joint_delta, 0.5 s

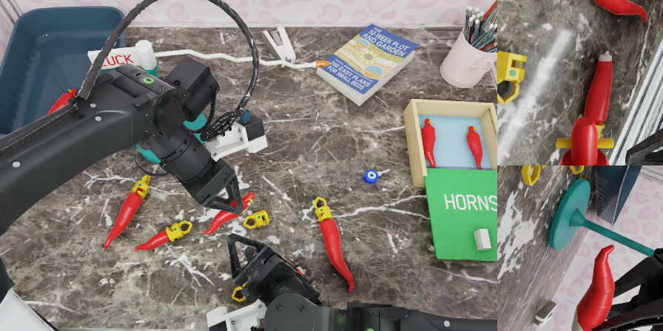R joints 81 75 26 20 41 -90, 158 12 135, 74 56 -37, 8 48 88, 45. L joints -33 101 80 -65 39 16, 227 30 140, -30 -56 -77, -67 -45 59, 23. Camera -2 3 716, 46 1 -89, 1 -100 0

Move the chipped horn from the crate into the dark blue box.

R518503630172509694501 L598350411422466518477
